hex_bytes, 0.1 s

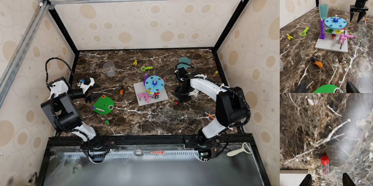R 241 857 407, -2 100 -1, 27 -1 -96, 47. L -251 741 414, 85 38 37, 40 -1 -92, 58. Camera 923, -2 88 47, 100 2 0

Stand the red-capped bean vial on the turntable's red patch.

8267FA84880D74E7FF7C38008008008008008005EE
